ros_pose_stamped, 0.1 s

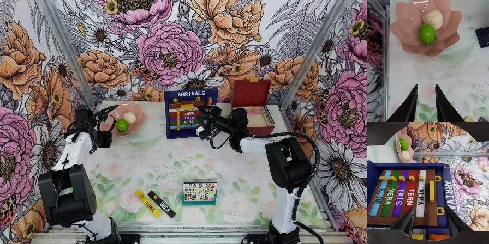R 482 -34 220, 55 83 0, -2 1 100, 61. L 384 382 143, 53 -5 -85, -11 -99 -1, 29. Camera -140 58 887, 65 -2 -76, -1 -100 2
right_pose: {position: {x: 0.4819, y: -0.0338, z: 0.2196}, orientation: {x: 0.197, y: 0.680, z: 0.674, w: 0.210}}
right_gripper: {position: 0.0612}
left_pose: {position: {x: 0.3841, y: 0.3816, z: 0.1429}, orientation: {x: 0.960, y: -0.053, z: 0.276, w: 0.012}}
left_gripper: {position: 0.0292}

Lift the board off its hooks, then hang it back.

right_pose: {position: {x: 0.4837, y: -0.0282, z: 0.2213}, orientation: {x: 0.196, y: 0.679, z: 0.675, w: 0.211}}
right_gripper: {position: 0.0616}
left_pose: {position: {x: 0.3843, y: 0.3818, z: 0.1429}, orientation: {x: 0.960, y: -0.053, z: 0.276, w: 0.011}}
left_gripper: {position: 0.0303}
